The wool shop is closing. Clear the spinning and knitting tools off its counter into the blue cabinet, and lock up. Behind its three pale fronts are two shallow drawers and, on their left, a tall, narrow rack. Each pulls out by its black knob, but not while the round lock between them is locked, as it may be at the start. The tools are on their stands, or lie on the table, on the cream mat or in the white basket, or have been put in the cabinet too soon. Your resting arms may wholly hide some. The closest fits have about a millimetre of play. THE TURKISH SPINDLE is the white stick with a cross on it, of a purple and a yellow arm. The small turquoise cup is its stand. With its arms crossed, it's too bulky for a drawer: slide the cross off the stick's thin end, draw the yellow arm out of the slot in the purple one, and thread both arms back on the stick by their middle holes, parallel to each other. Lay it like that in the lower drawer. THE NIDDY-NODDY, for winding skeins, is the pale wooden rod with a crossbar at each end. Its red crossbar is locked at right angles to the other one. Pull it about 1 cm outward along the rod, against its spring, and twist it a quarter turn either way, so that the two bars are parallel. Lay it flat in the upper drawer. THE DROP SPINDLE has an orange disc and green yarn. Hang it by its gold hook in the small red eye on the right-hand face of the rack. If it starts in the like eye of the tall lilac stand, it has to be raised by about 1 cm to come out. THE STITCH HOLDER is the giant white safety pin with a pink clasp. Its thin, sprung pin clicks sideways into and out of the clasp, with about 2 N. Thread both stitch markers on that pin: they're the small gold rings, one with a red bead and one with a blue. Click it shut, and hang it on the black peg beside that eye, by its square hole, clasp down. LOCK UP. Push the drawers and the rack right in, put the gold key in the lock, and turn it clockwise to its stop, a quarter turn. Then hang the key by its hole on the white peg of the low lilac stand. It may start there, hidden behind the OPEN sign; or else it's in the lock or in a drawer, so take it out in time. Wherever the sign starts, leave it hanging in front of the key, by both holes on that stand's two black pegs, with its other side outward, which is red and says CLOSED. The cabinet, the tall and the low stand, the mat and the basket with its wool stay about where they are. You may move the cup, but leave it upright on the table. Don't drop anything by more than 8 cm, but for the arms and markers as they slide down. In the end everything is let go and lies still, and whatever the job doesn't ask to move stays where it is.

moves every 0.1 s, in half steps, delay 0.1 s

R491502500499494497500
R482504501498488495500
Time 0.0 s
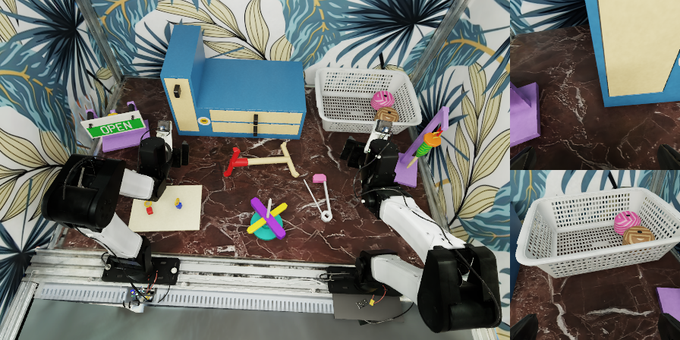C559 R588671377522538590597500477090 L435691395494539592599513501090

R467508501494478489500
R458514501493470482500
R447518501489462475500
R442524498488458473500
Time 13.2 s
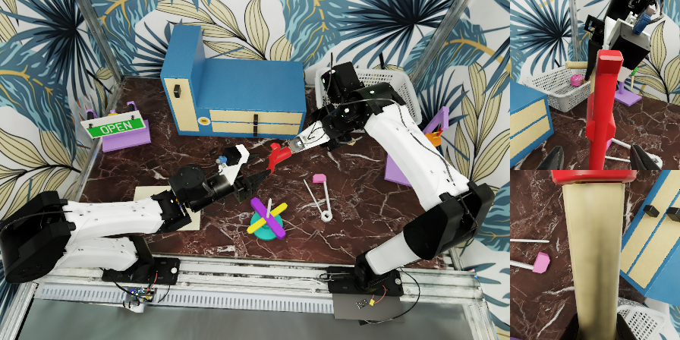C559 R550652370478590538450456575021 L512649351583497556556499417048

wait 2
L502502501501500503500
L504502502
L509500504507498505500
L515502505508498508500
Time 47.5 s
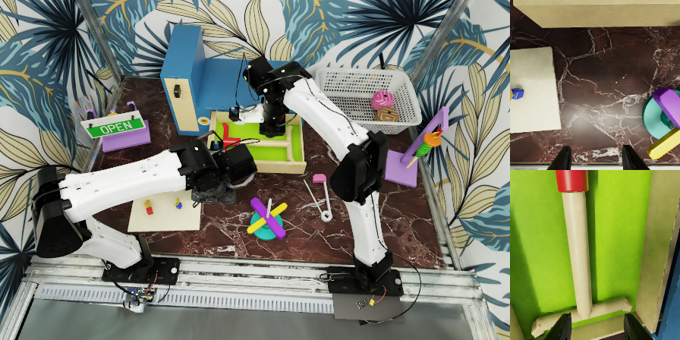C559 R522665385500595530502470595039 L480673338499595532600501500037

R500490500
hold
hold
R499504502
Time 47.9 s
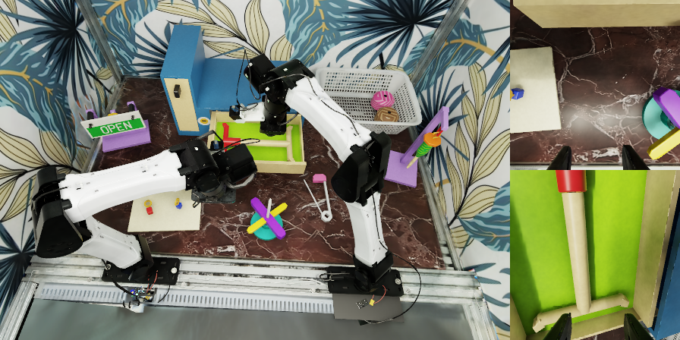C559 R522663385500595531502469595039 L480673338499595532600501500037

R499504502
R499504502
R499504502
R499504502
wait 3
R496500500504502506500
R492498499509504510500
R498496479508508517500
R504488462508512521500
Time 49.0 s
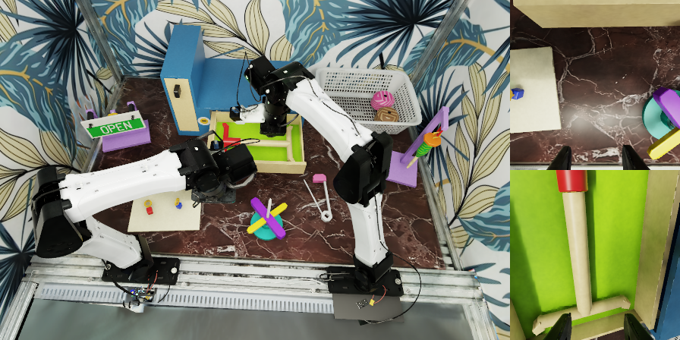C559 R522665383499595532503468595039 L480673338499595532600501500037

R510484443509516528500
R510486432510520533500
R503490453508516527500
R499494454507518529500
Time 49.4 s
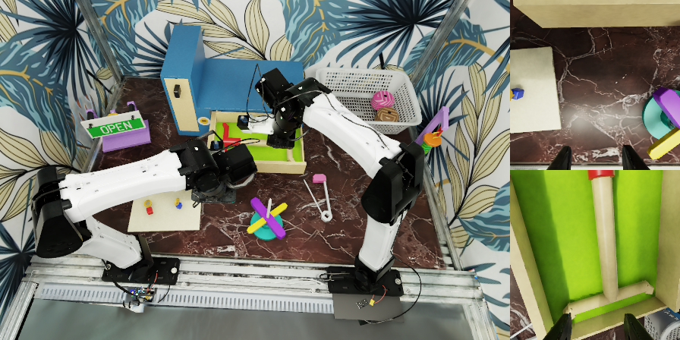C559 R527663371491593535512466593039 L480673338499595532600501500037

R499504452506522531500
R507514444501520527500
R506506437504522530500
R503502438506524536500
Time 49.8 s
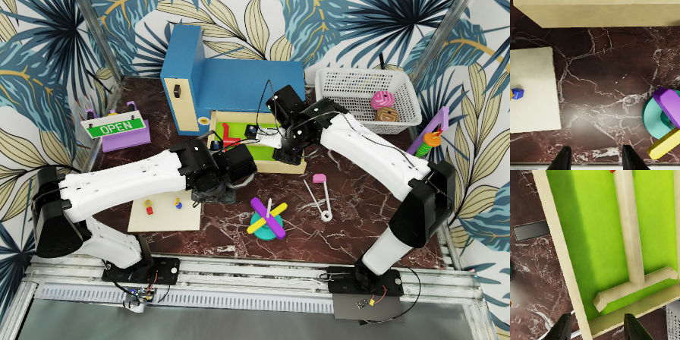C559 R529664362484591538523466591039 L480673338499595532600501500037

R506512437503524532500
R507512435504526535505
R506516437506528536505
R505518443505528533500
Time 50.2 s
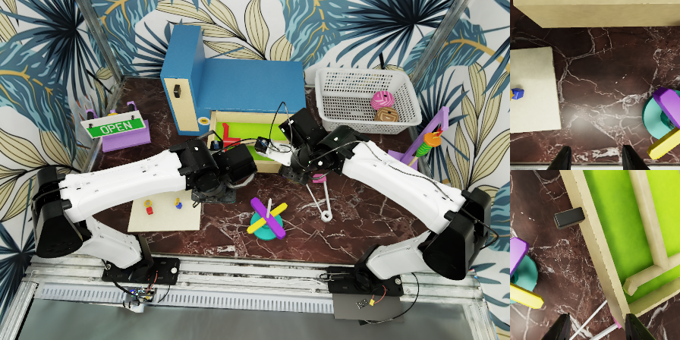C559 R532667348475588542535468588043 L480673338499595532600501500037

R506518446507530534500 L514498513503500497500
R507522449509534534500 L525496527508500497500
R509524456507532529500 L530494531510500498500
R508522462507534529500 L552494545514500498500
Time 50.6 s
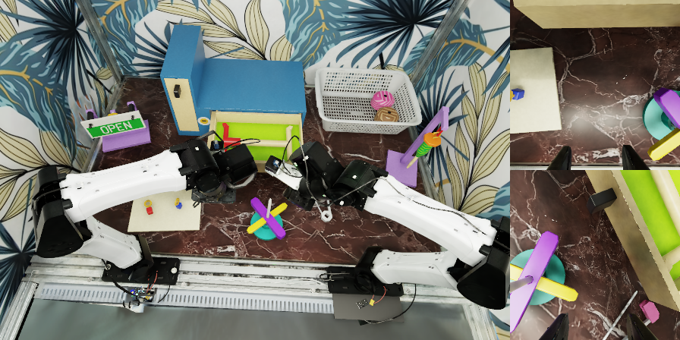C559 R534671335468583546547472583043 L481674339498594533600503500037

R506522467508536532500 L574490556518500495500
R509528465509536530500 L581490564520500494500
R507528464510536533500 L585496566518500493500
R505526469509538534500 L585498566518502493500
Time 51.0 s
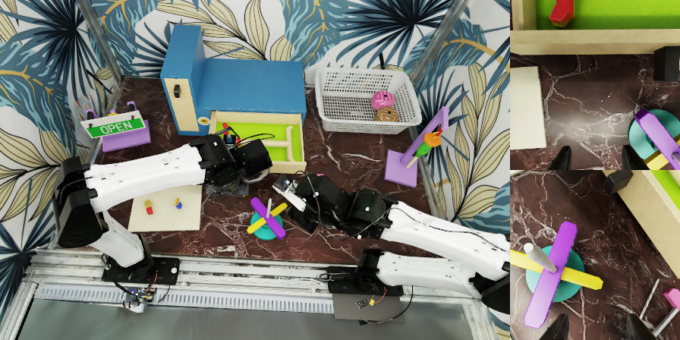C559 R535675326463577552558476577043 L490674346498592539600502501037

R503530469509538534500 L589502565518502493500
R500536465505538537500 L577514564518502495500
R496540459502538540500 L562524562515502496500
R495536467501536538500 L547524553512502497500
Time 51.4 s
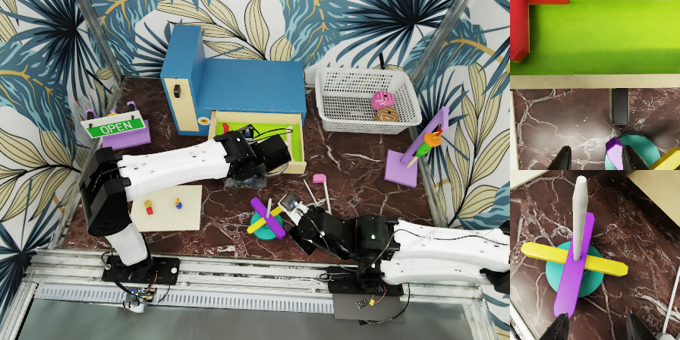C559 R534683316457570557567483572043 L500677354498590544600502500037

R494534469498534534500 L534524557511502496500
R493534471496532533500 L525526563511500496500
R496528483497528527500 L524512580518498493500
R502520496499524522500 L525504592526498492500
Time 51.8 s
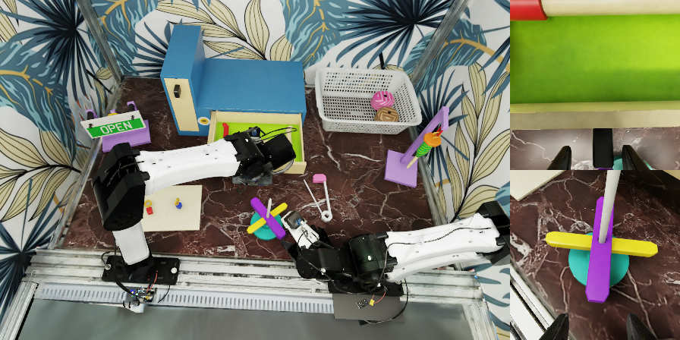C559 R532689307453567557573493568043 L503681361499588547600501501037

R501504512501522518500 L526494601536498492500
R502502514503518512500 L524486613548498490500
R501502512505512509500 L522488595543496491500
R504504511505510504500 L521482601548496490500
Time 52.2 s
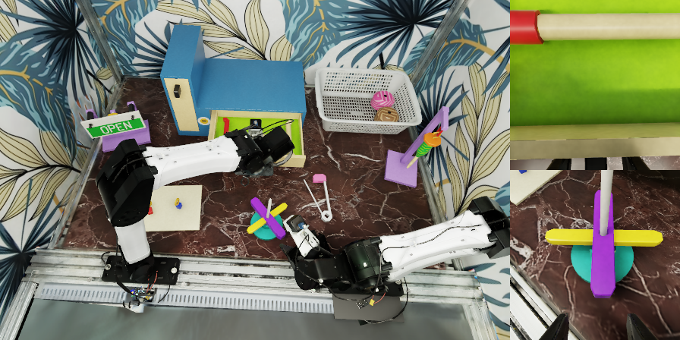C559 R532689308453565560578498563043 L504681371501581559600499500037

R504504511505508504500 L522478608555496489500
R504504511505508502500 L519476622562494488500
R505502509504506502500 L519472631567494488500
R502502505 L515474629566494490500
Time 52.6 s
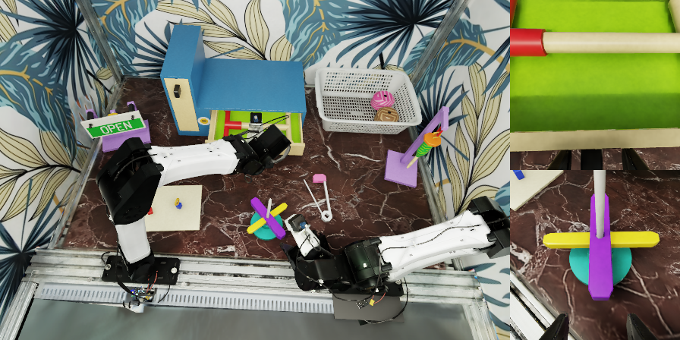C559 R532689308453563562579499561043 L505681383502566575600497500037

L511476623564496493500
L505482612557498499500
L501486603549498502500
L502482575537498501500
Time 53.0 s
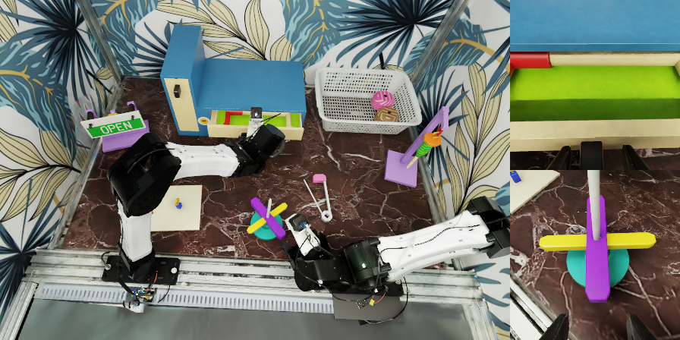C559 R532689309454563563580499560043 L505682398501547588600499500037

L500484565528498501500
L498486558522498501500
L500490550518498499500
L499488552514498498500
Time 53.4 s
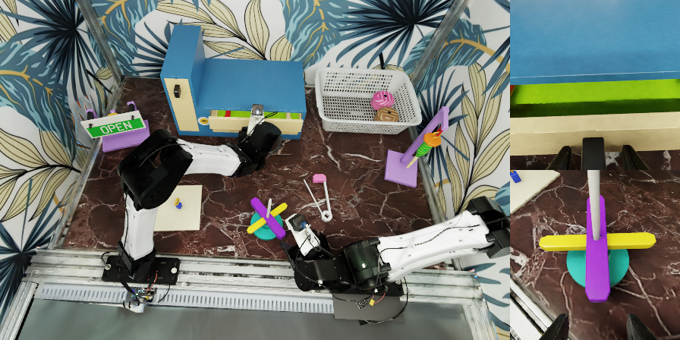C559 R532689309454563563580499560043 L505683404500539592600502499037

L503484552513498495500
L507480549513498495500
L507480549512500492500
L507480544510500491500
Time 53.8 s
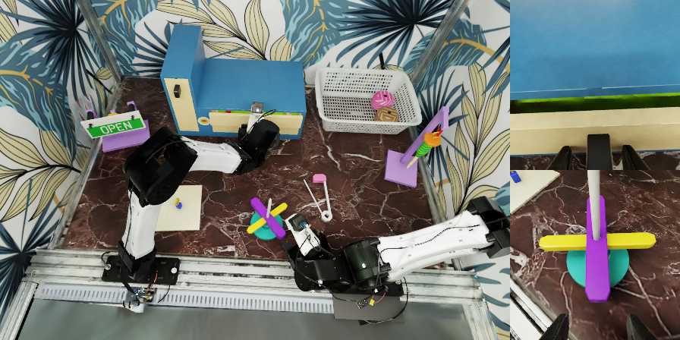C559 R532689309454563563580499560043 L504683407498538593600504500037

L507480544510500491500
L508480541510500491500
L511482540510502491500
L511482540508502491500
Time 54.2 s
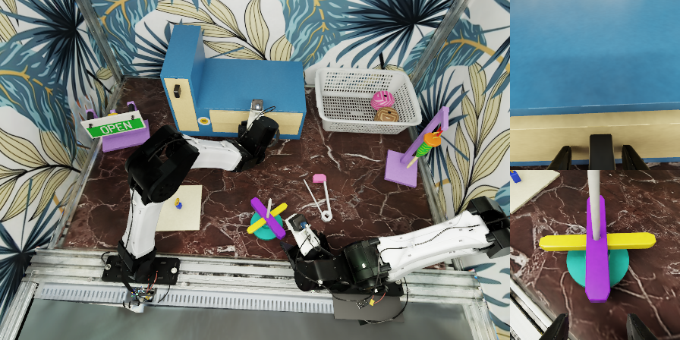C559 R532689309454563563580499560043 L504683410498537593600504501037

L510482537508502491500
L510482533508502491500
L510482526508502491500
L510482526508502491500
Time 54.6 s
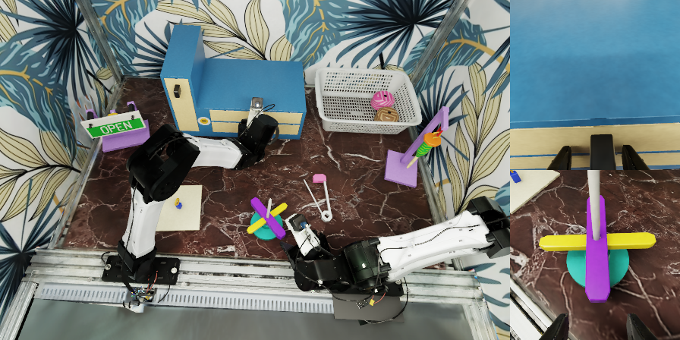C559 R532689309454563563580499560043 L504683412498537593600504501037

L510482526508502491500
L511482525508502491500
L511482525508502491500
L509482524508500491500
L509482524508500491500
L508482526508500491500
L508482526509500489500
L507482523507500488500
L507482525507500488500
L507482525507500488500
L507482525507500488500
L507482525507500488500
L507482525507500488500
L507482525507500488500
L507480514509500489500
L505480504509500489500
L505474478507500490500
L508470453505504489500
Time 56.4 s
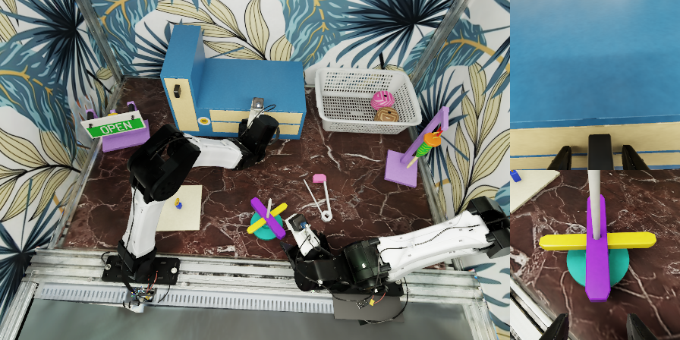C559 R532689309454563563580499560043 L504683412498536593600505501037

L510460428502512490500
L513446412500520491500
L514444423500520491500
L510448423497526497500
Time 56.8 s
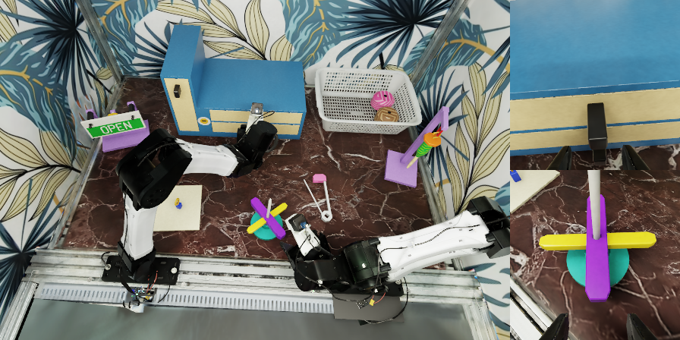C559 R532689309454563563580499560043 L505677402505536593600502494037

L504462417492532503500
L500472415489534506500
L505466410490538509500
L505464408490542509500
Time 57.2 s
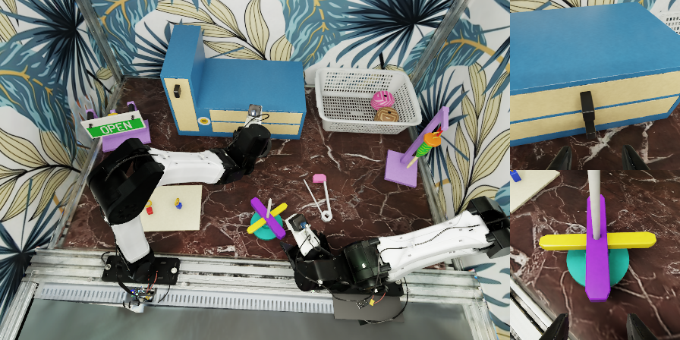C559 R532689309454563563580499560043 L505669392518537591598501481037

L503472409489540510500
L502468400486546511500
L503464388486552511500
L500460376485556513500
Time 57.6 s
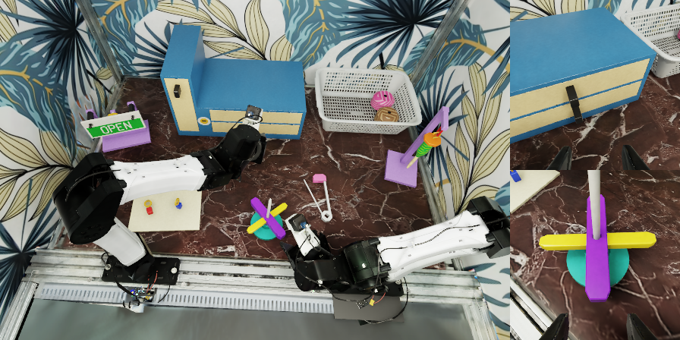C559 R532689309454563563580499560043 L506660381534541585593501462037

L501458369485558513500
L499462368485560515500
L499466368485560515500
L500456371485560513500
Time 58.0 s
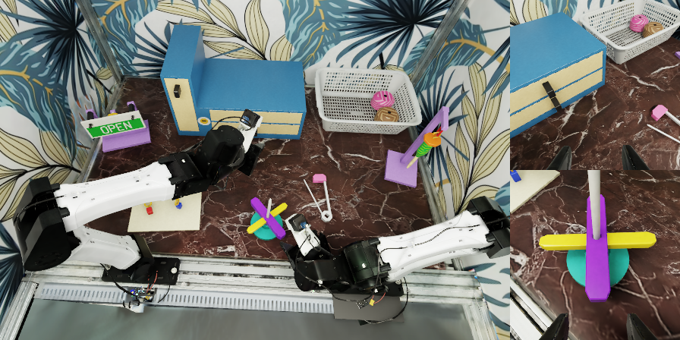C559 R532689309454563563580499560043 L506651364553545572580502439037

L503442374487560510500
L503434383490556507500
L501434389494552504500
L501450409496542505500
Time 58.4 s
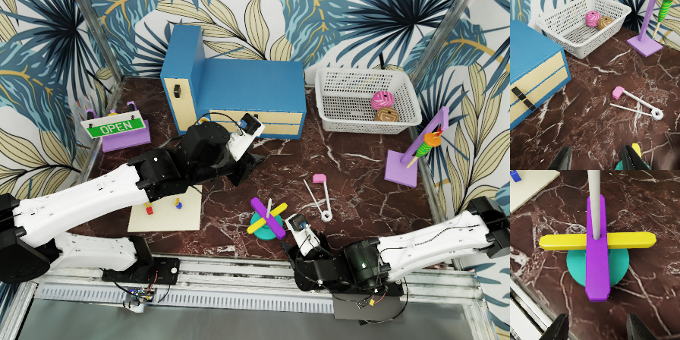C559 R532689309454563563580499560043 L508638349569547555562501421037

L498464425498534504500
L498484451498524504500
L497496468497516503500
L497496477497510501500
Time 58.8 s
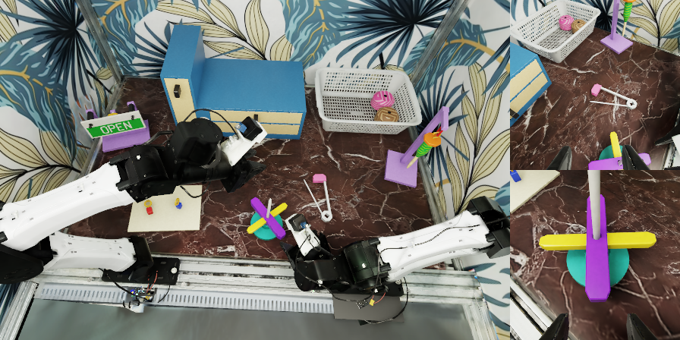C559 R532689309454563563580499560043 L509635342574549546552501414037

L498492479498508499500
L499488482501506498500
L499488487501506498500
L499488487502506496500
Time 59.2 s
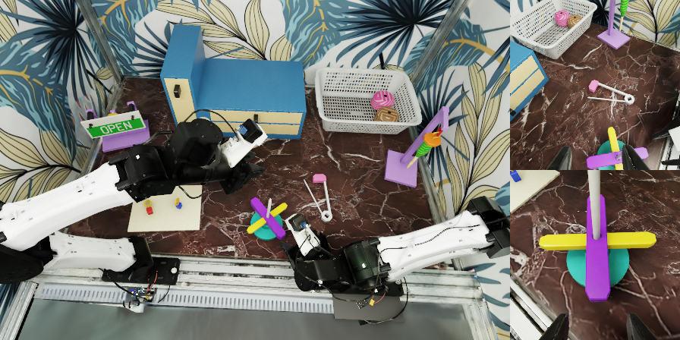C559 R532689309454563563580499560043 L509635341574550544550501414037

L500490491
L501494494
L501500498
hold
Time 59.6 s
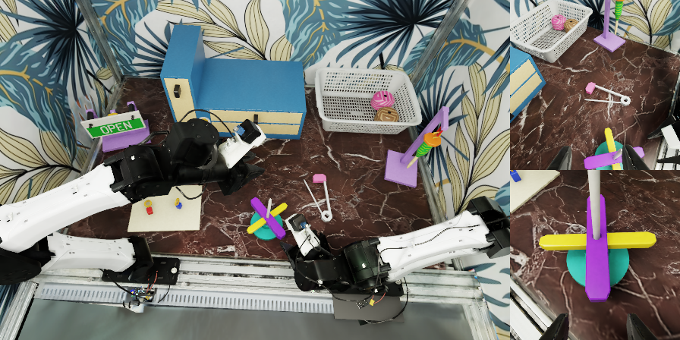C559 R532689309454563563580499560043 L509633340576549543549501413037

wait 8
R486498502499498506500
R470498504496496514500
R462510516497496512500
R463520525500496509500
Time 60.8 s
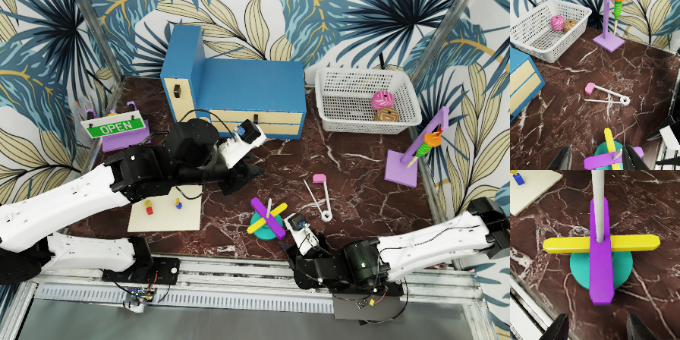C559 R530690310452562562580502560043 L509633340576549543549501413037

R468516519501494507500
R472512514502492505500 L500504500
R475510513503494503500 L500504500
R479512517
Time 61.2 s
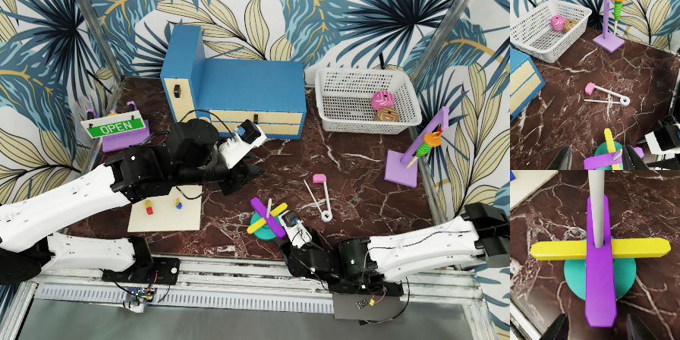C559 R528694313453563562580500560043 L509633340576549543549501413037

R483514514502496501500
R487506510
R486504507501496503500
R488506508
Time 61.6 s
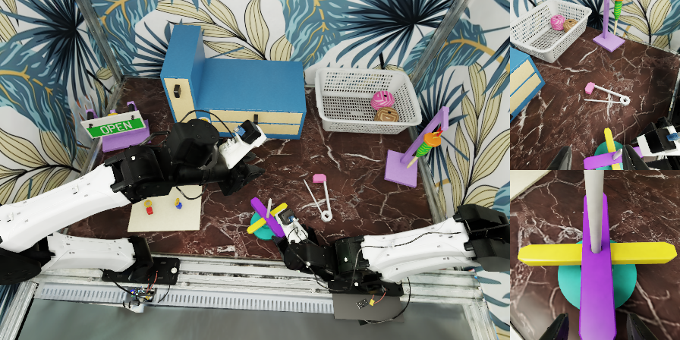C559 R527696315454563562580498560043 L509634340576549543549501413037

R491512511502498501500
R494510508
R490504507502498501500
R491502505
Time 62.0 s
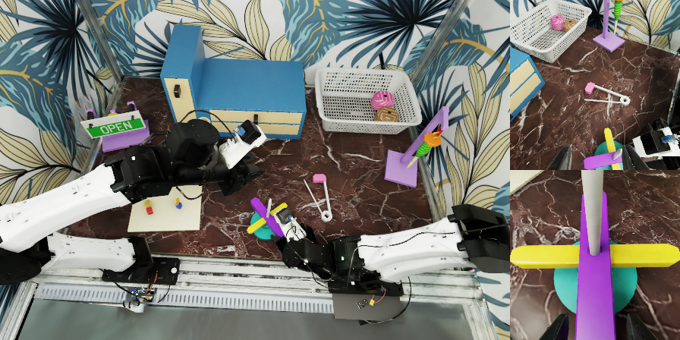C559 R527698317455564563580496560043 L509634340576549543549501413037

R491502505
R492498503
R492498503
R495498502
